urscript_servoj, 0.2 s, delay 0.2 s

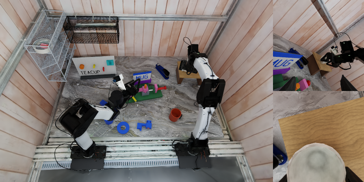R joints -2 123 111 -51 8 14, 520 -348 130, 42 -15 -89, -31 -95 2, 76. L joints -40 95 33 68 -5 -50, 356 27 217, 82 -57 10, -43 -49 76, 66. Camera -180 50 950, 54 -3 -84, -3 -100 2
servoj([-0.0373, 2.1502, 1.9418, -0.8974, 0.1359, 0.2361]) # right
rq_move(50) # right
servoj([-0.6917, 1.6516, 0.5718, 1.1785, -0.0902, -0.8643]) # left
rq_move(76) # left

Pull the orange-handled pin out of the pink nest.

servoj([-0.0250, 2.0540, 1.9634, -0.9551, 0.1399, 0.2491]) # right
rq_move(47) # right
servoj([-0.8574, 1.7925, 0.8021, 0.6537, -0.4586, -0.3727]) # left
rq_move(120) # left
